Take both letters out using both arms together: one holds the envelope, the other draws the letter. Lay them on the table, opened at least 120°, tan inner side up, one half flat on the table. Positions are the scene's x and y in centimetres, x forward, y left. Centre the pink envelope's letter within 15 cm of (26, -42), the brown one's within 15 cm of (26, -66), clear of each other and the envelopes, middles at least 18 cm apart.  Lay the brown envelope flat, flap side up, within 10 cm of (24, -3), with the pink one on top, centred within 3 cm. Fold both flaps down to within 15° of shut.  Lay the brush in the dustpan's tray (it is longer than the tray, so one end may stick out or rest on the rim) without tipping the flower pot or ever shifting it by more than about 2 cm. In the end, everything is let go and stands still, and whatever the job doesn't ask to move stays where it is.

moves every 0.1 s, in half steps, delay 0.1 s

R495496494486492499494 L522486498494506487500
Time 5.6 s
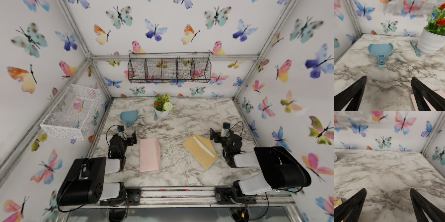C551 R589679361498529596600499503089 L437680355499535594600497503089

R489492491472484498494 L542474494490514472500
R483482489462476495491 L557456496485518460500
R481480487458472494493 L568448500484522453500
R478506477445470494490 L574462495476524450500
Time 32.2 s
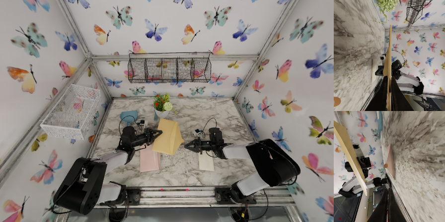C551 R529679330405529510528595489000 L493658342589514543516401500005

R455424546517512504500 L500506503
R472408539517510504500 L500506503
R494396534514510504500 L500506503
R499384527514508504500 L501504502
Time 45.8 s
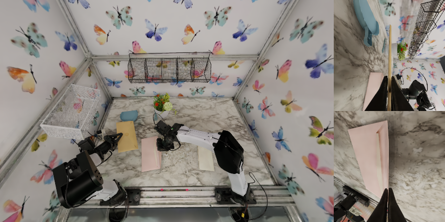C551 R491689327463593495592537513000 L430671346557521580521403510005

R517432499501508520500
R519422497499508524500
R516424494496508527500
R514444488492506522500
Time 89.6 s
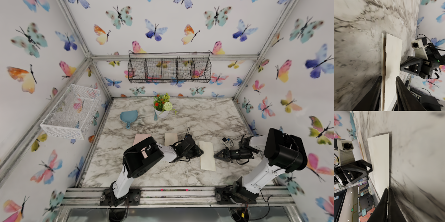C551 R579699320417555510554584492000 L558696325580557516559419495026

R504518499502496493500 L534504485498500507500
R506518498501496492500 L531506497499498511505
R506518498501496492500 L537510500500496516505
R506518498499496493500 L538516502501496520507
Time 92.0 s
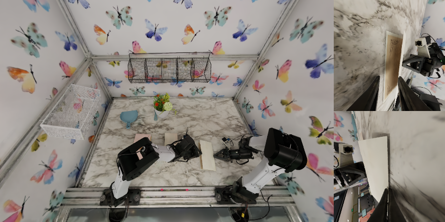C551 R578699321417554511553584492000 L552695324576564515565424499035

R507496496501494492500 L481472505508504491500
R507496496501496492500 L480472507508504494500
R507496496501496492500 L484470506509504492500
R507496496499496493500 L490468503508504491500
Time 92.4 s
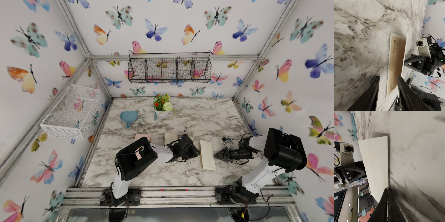C551 R578699321417555511554584493000 L550695324575564515565424499035

R506496498499496493500 L493470501506504492500
R506496498500496494500 L494472502506504492500
R504496499 L495472504506504492500
L495472504506504492500
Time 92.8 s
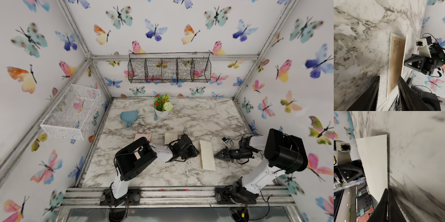C551 R579699320419558509557582494000 L549695324576563515564423498035

L497474503506502492500
L500482503505502496500
L500492500
hold
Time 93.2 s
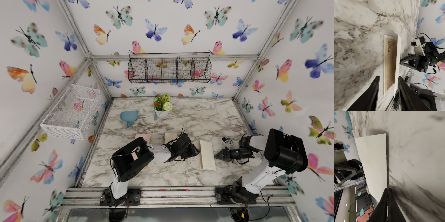C551 R580699320419559508558581494000 L549691324578560516562421495035

hold
hold
hold
hold
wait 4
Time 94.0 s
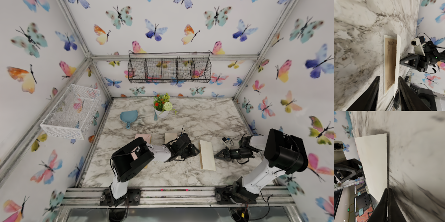C551 R580699320419559508558581494000 L549691324578561515562422495035

hold
hold
hold
hold
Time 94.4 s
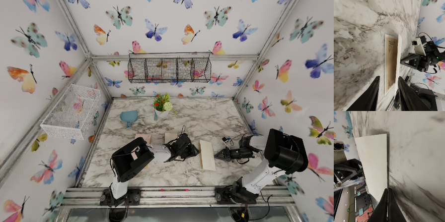C551 R580699320419559508558581495000 L549691324578561515562422495035

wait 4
L498510501500498497483
L493522504502498499483
L488532502502496499472
L482546500500496500481
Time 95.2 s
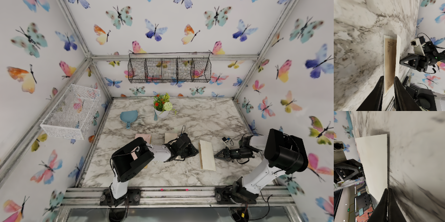C551 R579699320419558508558581494000 L549691325578560516561421495012

R498504501 L506548495498496504495
R500510500 L533542493497498505500
R500516500 L559532492496498508500
R500520500 L573520488499500508500
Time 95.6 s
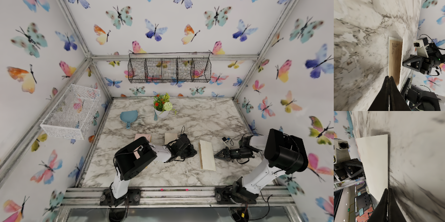C551 R579699320419558509558581495000 L550694325578560517562421495000

R499520498 L571524485497498513500
R497518497 L561538485494496518500
R499518496 L547554487492494522500
R498518494 L535562489494494524500
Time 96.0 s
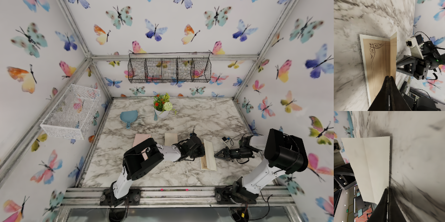C551 R580699321419558510558581496000 L566691325578560518562422492000

R498518494 L514574488492496522500
R498518494 L501580489494496521500
R499518493 L494584490494496518500
R502516493 L495582491496496517500
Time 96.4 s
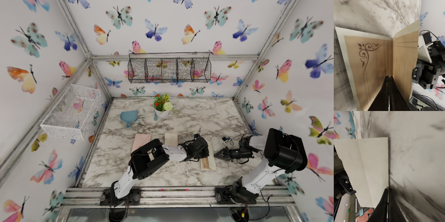C551 R579699321418556510556583495000 L568695324574564518566425493000

R515488493496496493500 L498564491497498513514
R528460492496494493500 L499546490498498510508
R536434493496494493500 L493548488496498511505
R537410495497504490500 L490552488495498512509
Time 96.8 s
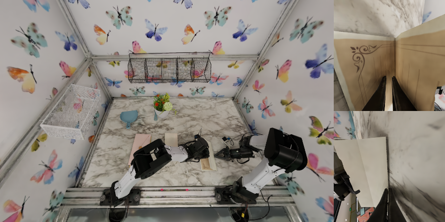C551 R581698321418557509556582494000 L570697325574565519567426493008

R529398488494514487500 L495544488495498512512
R519410482491518489500 L494544487494498515507
R517410480487526488500 L494546487493498516514
R521412482484532487500 L497544487494498515514
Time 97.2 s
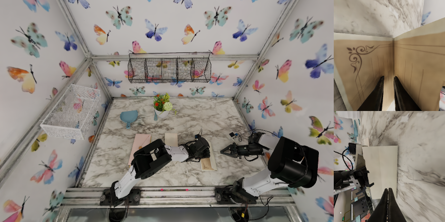C551 R586685322423562517562578493000 L571696325574565519567426493021

R520422486484530487500 L497546487494498515507
R522418489484532487500 L497546487494498521519
R521416488483536486500 L504542486495498522519
R520426486484532487500 L501546486495498525511
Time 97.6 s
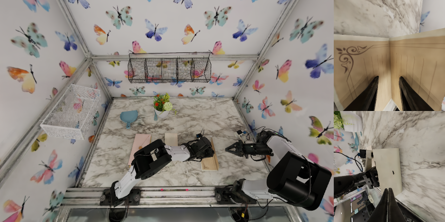C551 R589673322431568525566573482000 L573694325573566519568427493045

R512448487488524492500 L500552484495498528520
R505474488487514497500 L503548485494498531520
R503490487487508500500 L506542485496498532529
R504492492493506498500 L503546485496498535519
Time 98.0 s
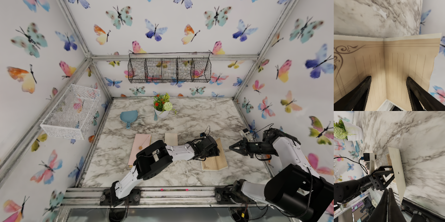C551 R591666321437571530566570473000 L577691325569570519572431493074

R505492496496504498500 L497556484497498547510
R505492496 L494566484501498557500
R506490498 L489574483501498567500
R504492499 L475584479501500572500
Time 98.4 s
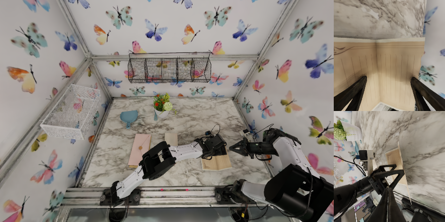C551 R591666320437572529565569470000 L583689325558579521581442493088

R502494499 L460582481499500564500
L448578481497500555500
L443556482497500539500
L456526485497500524500
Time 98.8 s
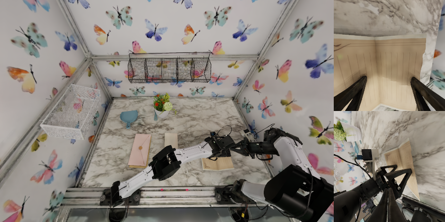C551 R591665320437572529566569469000 L583692324544587521590457492088

L467504489497500513500
L474482491498500504500
L479456491497500497500
L485436494499500490500
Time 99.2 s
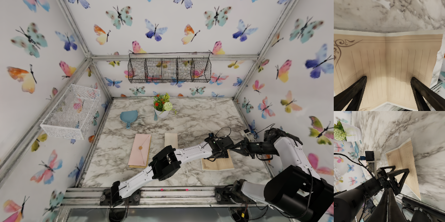C551 R591665320437572529566569469000 L579693322539590520592462493088

L470430499499500483487
L449436501498500478487
L440444503498500476493
L447436508498502470486
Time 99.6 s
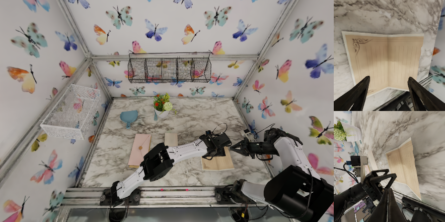C551 R591665320437572529566569469000 L572684322544588519590457494076

L457432508502502465487
L461438504500504466493
L451464507501504473495
L444488511502506477495
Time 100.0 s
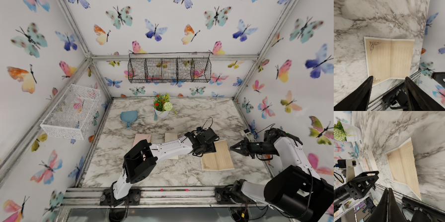C551 R591665320438572529566569469000 L561673324556580519582443497061

L441510513501506483500
L436518514501506486495
L438512513503506485495
L441508510503506485500
